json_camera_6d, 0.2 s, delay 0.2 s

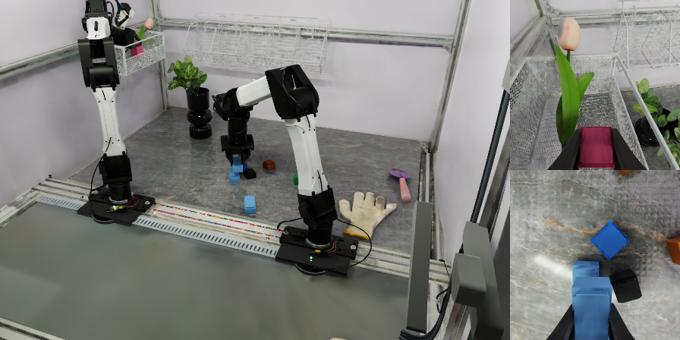R -59 -25 1410, -4 73 68, 99 -5 12, 31. L -436 -464 1571, 42 -4 91, 89 23 -40, 31. Camera 735, 0 -87 -49
{"right": {"position": [-0.059, -0.025, 1.410], "rotation": [-0.122, -0.680, 0.723, 0.992, -0.054, 0.116], "gripper": 0.031}, "left": {"position": [-0.436, -0.464, 1.571], "rotation": [0.189, -0.973, -0.133, 0.890, 0.227, -0.396], "gripper": 0.031}}

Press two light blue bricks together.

{"right": {"position": [-0.068, -0.023, 1.413], "rotation": [-0.102, -0.686, 0.720, 0.995, -0.058, 0.085], "gripper": 0.014}, "left": {"position": [-0.436, -0.464, 1.571], "rotation": [0.188, -0.973, -0.132, 0.890, 0.225, -0.396], "gripper": 0.014}}
